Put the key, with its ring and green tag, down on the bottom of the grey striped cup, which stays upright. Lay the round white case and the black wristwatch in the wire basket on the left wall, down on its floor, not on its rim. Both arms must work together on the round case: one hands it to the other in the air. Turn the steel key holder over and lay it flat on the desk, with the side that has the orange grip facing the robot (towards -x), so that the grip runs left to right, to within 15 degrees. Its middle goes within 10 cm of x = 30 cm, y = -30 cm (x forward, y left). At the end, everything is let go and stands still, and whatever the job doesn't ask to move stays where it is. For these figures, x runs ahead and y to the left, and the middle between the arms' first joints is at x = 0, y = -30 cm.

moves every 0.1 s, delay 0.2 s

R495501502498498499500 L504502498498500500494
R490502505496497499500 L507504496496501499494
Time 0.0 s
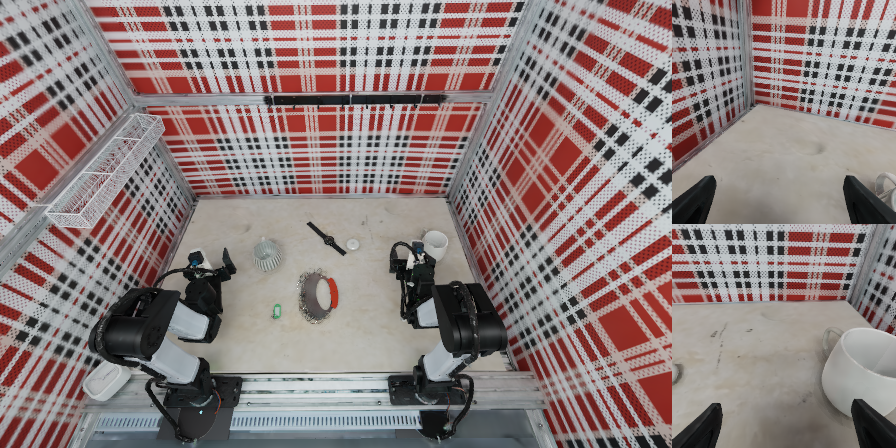C550 R560697382508522597600499492093 L395684374474502596596495526092

R478504511492493497492 L516509490490502499491
R466503518490489496492 L523513484485503498494
R472499516492491497495 L518516486486502498500
R472503515490491496500 L517526484482500499494
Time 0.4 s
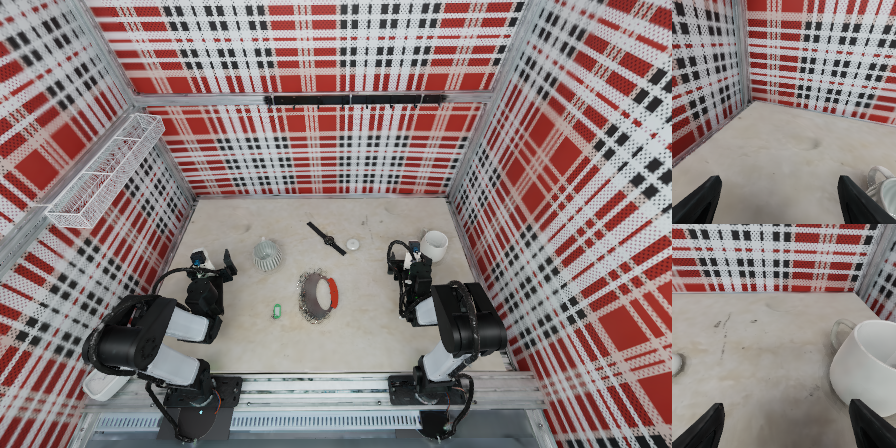C550 R555699384503529596600497498086 L400682373477506597597495523081

R469508514487490495500 L518536483477500499495
R467507515487489495500 L519531482478501499500
R463509516486488495492 L519525482479500499494
R463517515483487494492 L520525482478499499494
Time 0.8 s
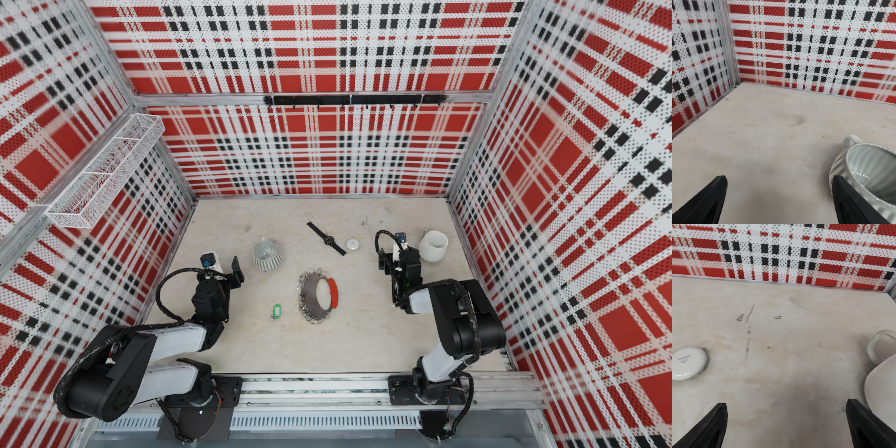C550 R545699390495537593599494508085 L408687368482521596598497519076

R466518513483488494500 L520524483479500499500
R464517512483487494500 L518524481479499499494
R463517512482487494500 L518524479478499499494
R465516511483488495500 L518520480481499499500
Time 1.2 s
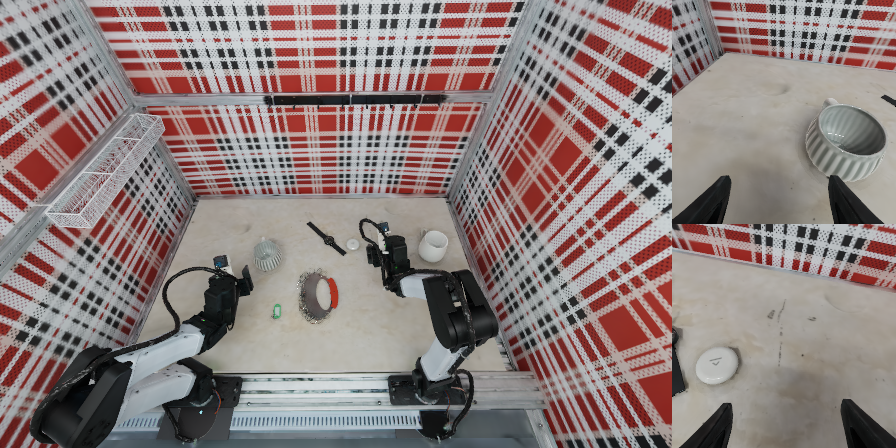C550 R534702395487550586597491520078 L416693363486539591599498515068

R463516511483487495492 L518518480481499499494
R463518510482487494492 L518519478480498500494
R465517509483487495500 L516517480482498500500
R464516508482487495500 L517518479481499500494
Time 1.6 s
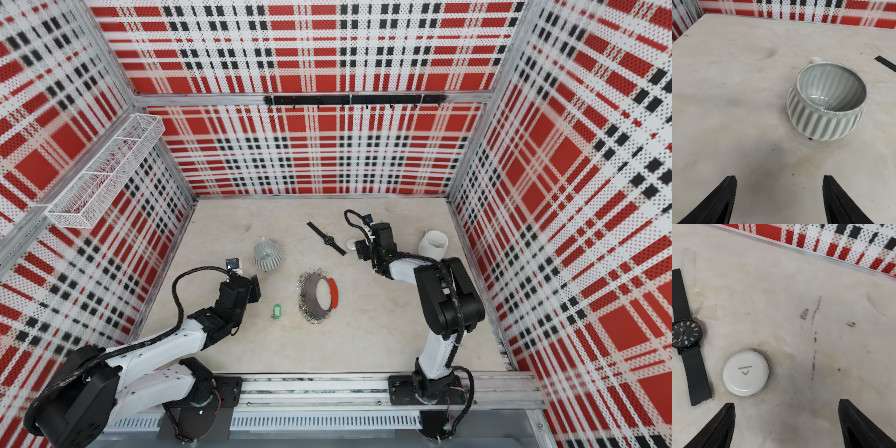C550 R523705401480562575594490533071 L425698358491556583599499511060

R463517507481486494500 L517519478481499500494
R466516507483487495500 L518517480482500499500
R464517505482486494492 L521517479481500498494
R466518503481486494492 L521516479481500498494
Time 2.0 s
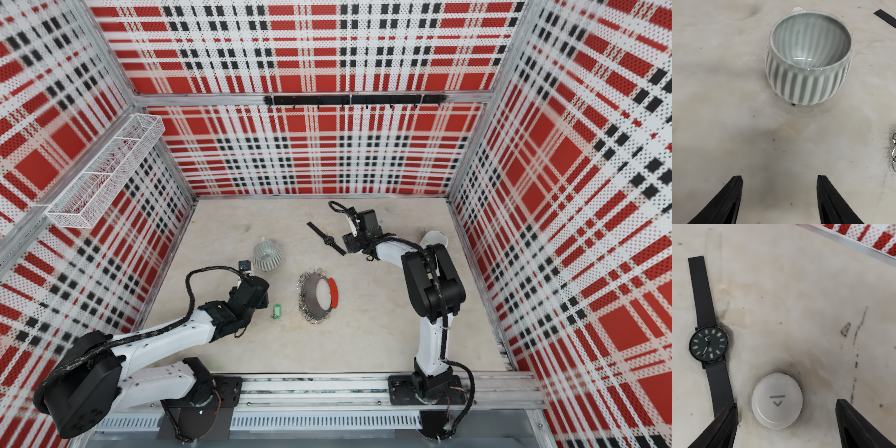C550 R511707407474573564589492546071 L433703353493569572600501509054

R467516503482487494500 L522515479482501498500
R471516499483488495500 L519513481484501499500
R477516495484489495500 L514512482486500499500
R482515494486491496500 L512510485488500499500
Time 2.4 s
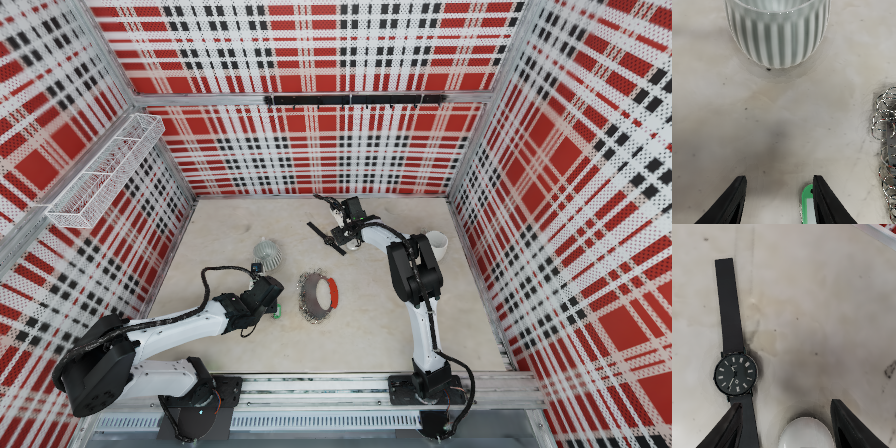C550 R500710412471581550583495556063 L440708348496580560600500507048

R486513493488492497500 L509507488490500499500
R488511493489493497500 L508505490491500500500
R489509494491494498500 L507504492493500500500
R489508494492495498500 L506503492494500500500
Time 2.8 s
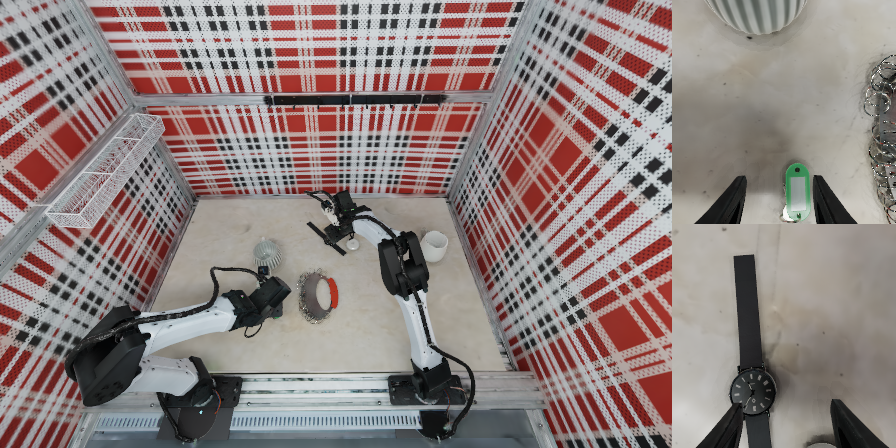C550 R496712413471587541579498562063 L443710344497586552600499506048

R490508493492495498500 L505503493494500501500
R489508495493495499500 L505503493494500501500
R489507496493495499500 L506502494495500501500
R492507494494496499500 L503502495496500501500
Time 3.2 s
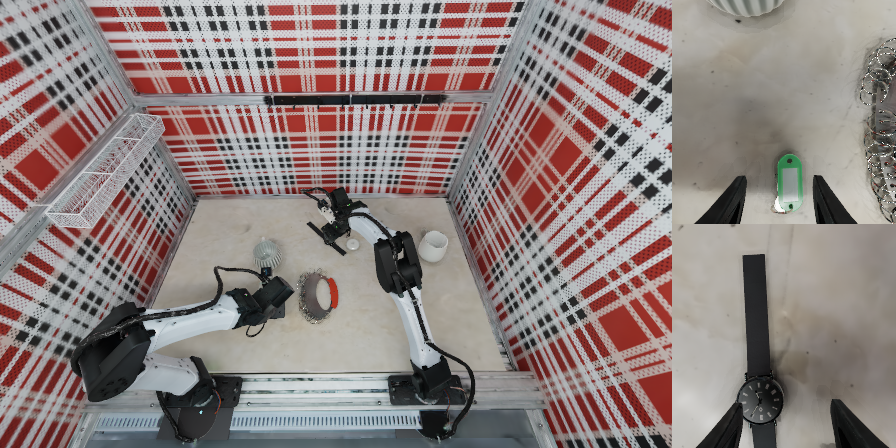C550 R493713414471589536576499565063 L446712343498588547600499505048

R495506493495497499500 L501501496497500501500
R497506491495497500500 L500500497
R497505493496498500500 L500499498
R496504495497498500500 L500499498
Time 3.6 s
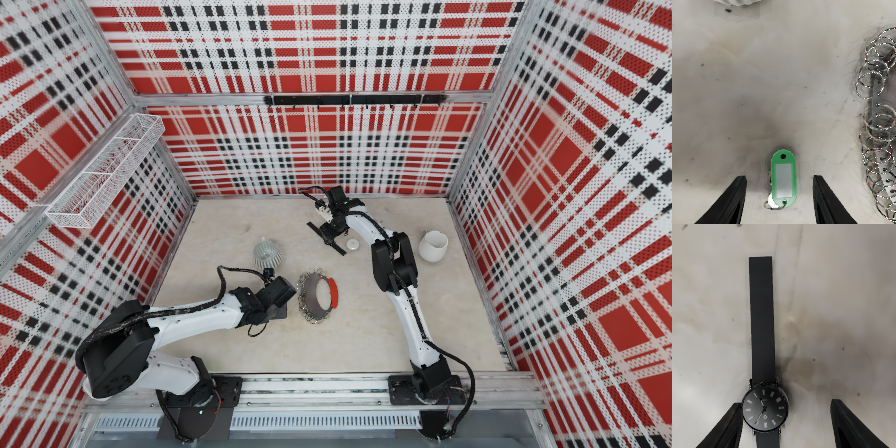C550 R492714414471590533576500565063 L446712342499589546600499505048

R496504496497498500500
R496503497
R497503497
R499502497 L499501499
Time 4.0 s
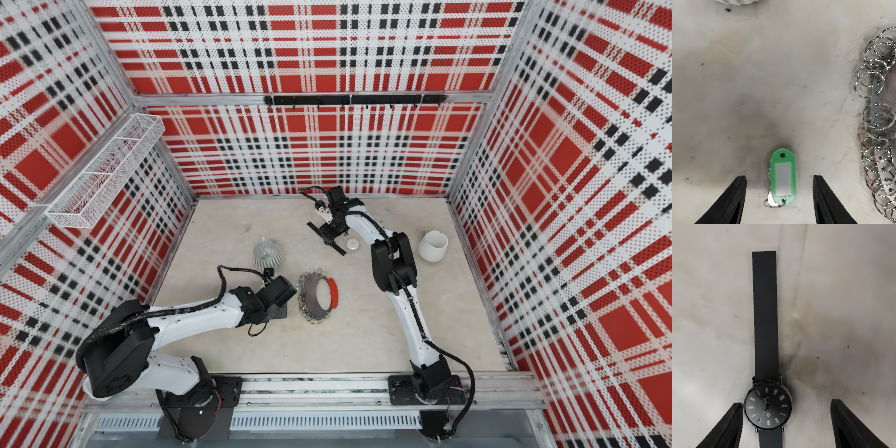C550 R492714413471590531575501566063 L447712342498589545600499505048

hold
hold
hold
hold
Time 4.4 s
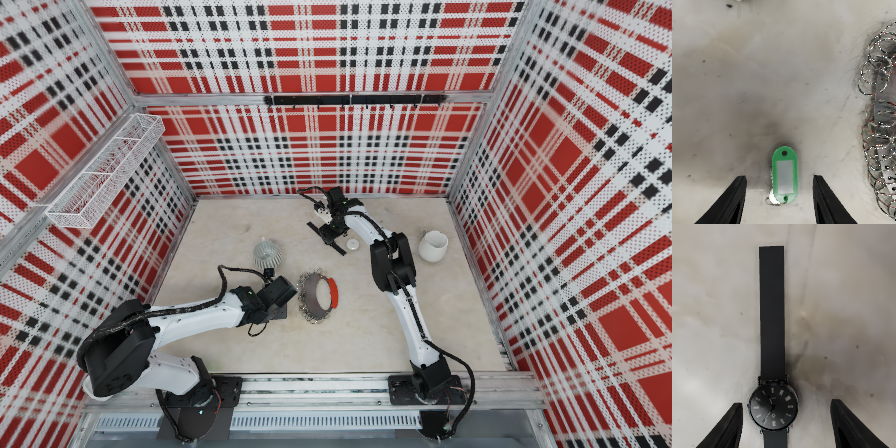C550 R491715412470591530574502567063 L446712341497590544600500505048

R499501498 L501502500
R498502496 L502504500500499500500
R496505494501500500495 L503509499500498500495
R496506493501500500495 L504511500501498499495
R496502495 L504510501501498499500
R497495501504501502500 L501510501502498499500
R499495502503502502500 L499511500
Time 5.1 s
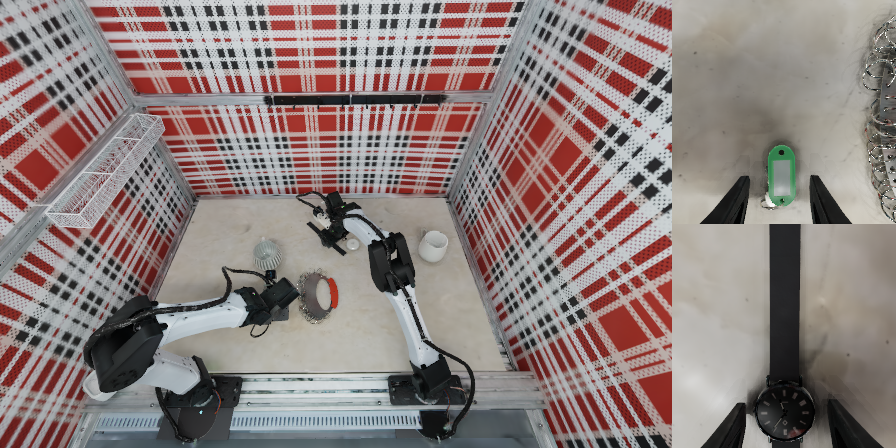C550 R490720409471592527573503568059 L448715341497590543600500506044

R500498501502502501500 L498512500
R501499500 L496511500
R501501499 L496510500
R502503498 L495509499
